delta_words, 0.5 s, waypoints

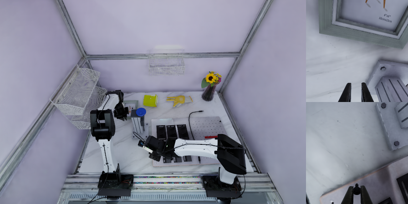R -29 802 276, -39 88 27, 33 -14 93, 8. L -234 800 516, 10 99 -7, 97 -8 23, 15. Camera 879, -2 76 65, 100 3 0

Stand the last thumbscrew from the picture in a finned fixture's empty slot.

R right 94 down 2 near 23 tipnear 7 ccw 17 tipright 19 close 8 L right 24 down 15 away 122 tipaway 15 cw 21 tipleft 6 open 1
